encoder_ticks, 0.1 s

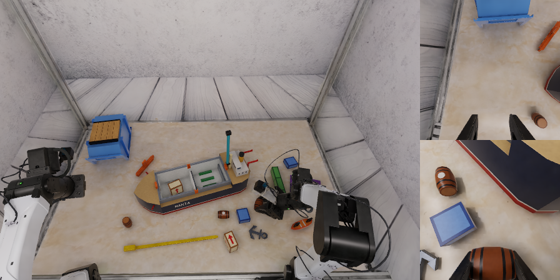R joints -11 90 38 -29 -44 -75, 270 -238 35, 26 66 -71, 93 -38 -1, 42. L joints 14 62 60 -56 0 8, 264 372 200, 53 13 -84, 12 -99 -8, 33. Camera -136 -49 865, 66 -1 -75, -2 -100 -1
1923,3066,2480,1722,1549,1191,42,2204,2749,2733,1414,2048,2141,33

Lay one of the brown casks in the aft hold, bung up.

1924,3043,2496,1683,1547,1193,32,2204,2749,2733,1414,2048,2141,34
